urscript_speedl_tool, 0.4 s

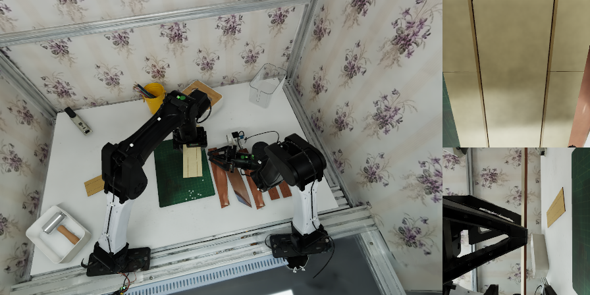R -45 757 406, -99 2 17, 1 100 -2, 28. L -118 751 434, -1 100 -2, 100 1 9, 66. Camera 877, -1 86 51, 100 1 0

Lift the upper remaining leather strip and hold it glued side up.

speedl(in_tool([0.000, 0.000, 0.000, 0.00, 0.00, 0.00]), a=5) # right
rq_move(175) # right
speedl(in_tool([-0.001, 0.000, 0.002, 0.00, 0.00, 0.00]), a=5) # left
rq_move(79) # left
